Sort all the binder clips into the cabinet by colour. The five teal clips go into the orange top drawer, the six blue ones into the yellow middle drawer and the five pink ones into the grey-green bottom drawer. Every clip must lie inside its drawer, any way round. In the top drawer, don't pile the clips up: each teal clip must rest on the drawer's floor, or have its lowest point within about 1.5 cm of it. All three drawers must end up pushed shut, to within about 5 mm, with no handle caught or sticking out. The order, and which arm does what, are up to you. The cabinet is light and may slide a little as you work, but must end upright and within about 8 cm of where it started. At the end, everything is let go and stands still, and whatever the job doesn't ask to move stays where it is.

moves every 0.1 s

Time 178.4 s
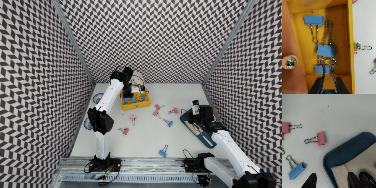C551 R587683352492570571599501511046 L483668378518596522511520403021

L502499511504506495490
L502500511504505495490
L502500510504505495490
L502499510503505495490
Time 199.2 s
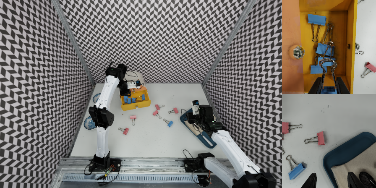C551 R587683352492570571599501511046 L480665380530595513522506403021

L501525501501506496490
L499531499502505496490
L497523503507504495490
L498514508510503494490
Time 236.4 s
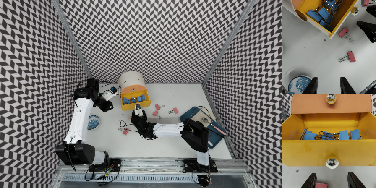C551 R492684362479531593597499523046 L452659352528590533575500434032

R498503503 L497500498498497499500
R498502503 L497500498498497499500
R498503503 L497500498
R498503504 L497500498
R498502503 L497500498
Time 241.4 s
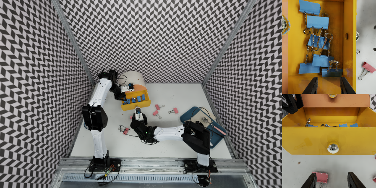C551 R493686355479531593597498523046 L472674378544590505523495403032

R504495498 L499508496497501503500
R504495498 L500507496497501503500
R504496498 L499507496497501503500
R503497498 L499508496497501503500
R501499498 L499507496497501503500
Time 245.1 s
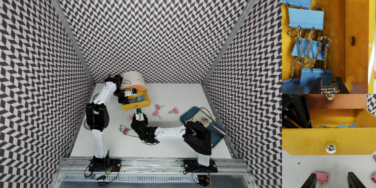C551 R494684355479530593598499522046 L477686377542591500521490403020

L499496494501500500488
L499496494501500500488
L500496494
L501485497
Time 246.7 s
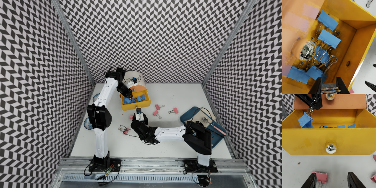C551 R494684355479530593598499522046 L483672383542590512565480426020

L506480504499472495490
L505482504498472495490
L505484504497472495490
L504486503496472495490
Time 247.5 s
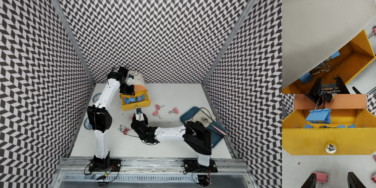C551 R494684355479530593598499522046 L487670386539590520590467472020

L503484502496472495490
L503484502496472495490
L503484503496472495490
L502483503497472495490
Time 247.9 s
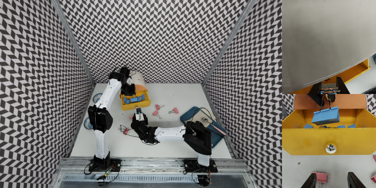C551 R494684355479530593598499522046 L488670386537590522593462499020

L502483504497472495490
L502483505497473495490
L503483505497473495490
L503486505496472495490
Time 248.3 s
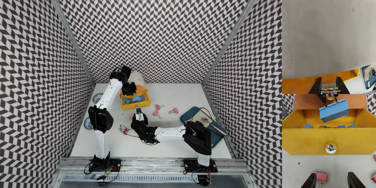C551 R494684355479530593598499522046 L489668387535590525588459525020

L502491503494472495490
L502495503493472496490
L501497503492472496490
L502499504492472496490
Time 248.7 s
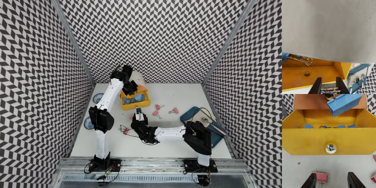C551 R494684355479530593598499522046 L490666387534590527576457549020

L501502503491472497490
L501503502491472497490
L501502502491472497490
L501502502492472497490
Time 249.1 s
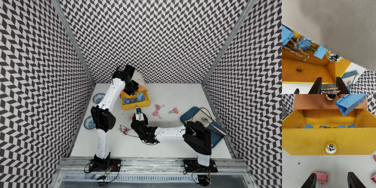C551 R494684355479530593598499522046 L492666388531591527558459570020

L501501503492472497490
L501503502492472497490
L500503503492472497490
L500504502492472497490
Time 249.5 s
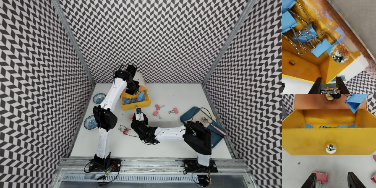C551 R494684355479530593598499522046 L493667389528592527537463585020

L500504502492471497490
L500506502492472497490
L501508502493473498490
L499507502495479499490
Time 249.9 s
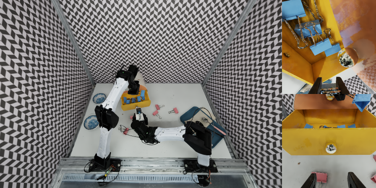C551 R494684355479530593598499522046 L494668389526593527513469594020

L498505501497486501490
L497503501499492501490
L497502501499495502490
L497502501500497502490
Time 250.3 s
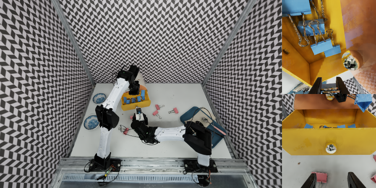C551 R494684355479530593598499522046 L494669389525593527505471596020

L497502501500498502490
L497503501
L497503501
L497502501
L497502501
L497502501
L497502501
L497502501
L497502501
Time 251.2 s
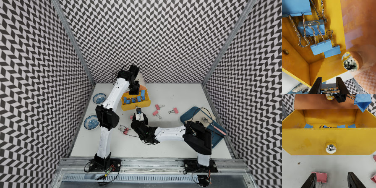C551 R494684355479530593598499522046 L494669389524593527504471596020

L498502500
L498501500
hold
L501511498
L504521495
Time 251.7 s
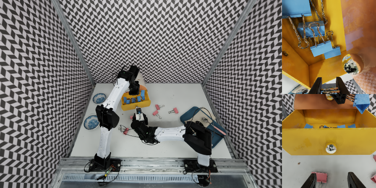C551 R494684355479530593598499522046 L493672389523594525504473596020

L506529494
L509520496504499500490
L511509501509499498490
L510505502510499497490
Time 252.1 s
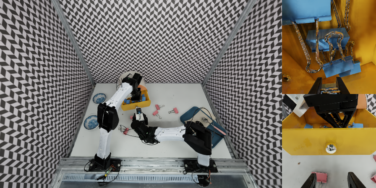C551 R494684355479530593598499522046 L496686385520596520505478598020

L508501502509499497490
L506498504508499498490
L503491505508499498514
L501488503507499498512
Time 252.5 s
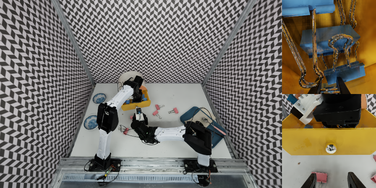C551 R494684355479530593598499522046 L498690386521595524504475597026

L499487500505499499509
L498488498503499500500
L497488497503500500500
L498488497503500500500
L498488497503500500500
L498488497503500500500
L498488497503500500500
L498488497503500500500
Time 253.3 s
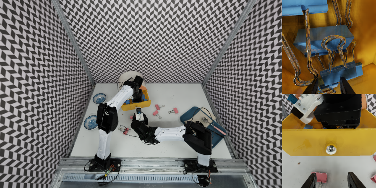C551 R494684355479530593598499522046 L498689387521594525504473596031

L494474498
L490463500
L490466502
L489462503
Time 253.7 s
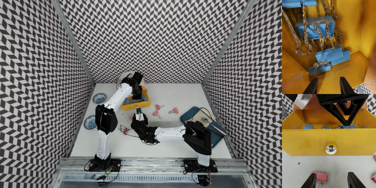C551 R494684355479530593598499522046 L498678387523593530503469595031

L485467501
L485478500496500502500
L480493495496506505500
L475508487495512510500
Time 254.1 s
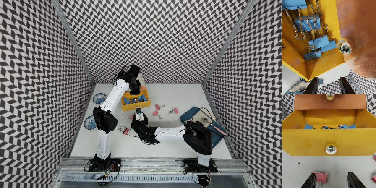C551 R494684355479530593598499522046 L495665388524591534504464593031

L472513484498518512500
L471510482502522513500
L470503481506525512500
L473496486510526511500
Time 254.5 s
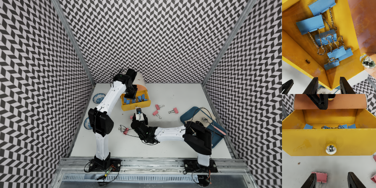C551 R494684355479530593598499522046 L487669380519594527526468591031

L474497489511526511500
L474501491511526512500
L474504491510526513500
L474504491510527513500
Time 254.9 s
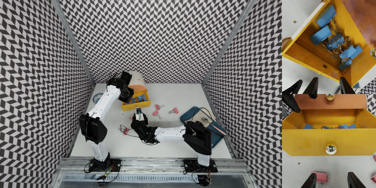C551 R494684355479530593598499522046 L479668374516594531550465579031

L474503491510527513500
L474502491509527513500
L474502491509526514500
L474503491509526514500
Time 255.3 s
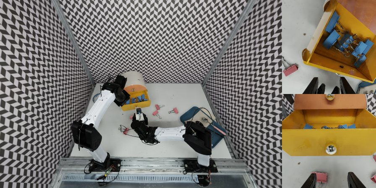C551 R494684355479530593598499522046 L472669368514593534572467562031

L474505489508526515500
L474504489508527515500
L474503490508527515500
L474503490507527515500
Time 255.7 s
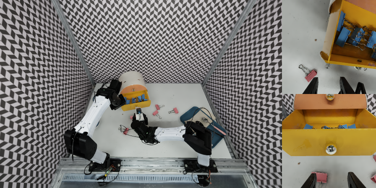C551 R494684355479530593598499522046 L465670362510593536588474540031

R497500515 L475504491507525514500
R495500527 L478504493506523513500
R493500534 L482504495505520511500
R493504528 L482503496505520511500
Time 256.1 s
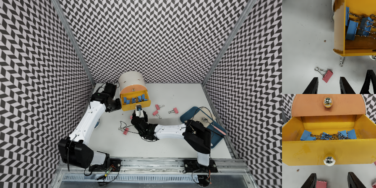C551 R494682359480529594598500521046 L459670357508592539596482522031

R493510515 L482504495504519511500
R492513505499498497500 L483504495504517511500
R490511502499498498500 L488503499503513508500
R491510502 L490502501503511507500
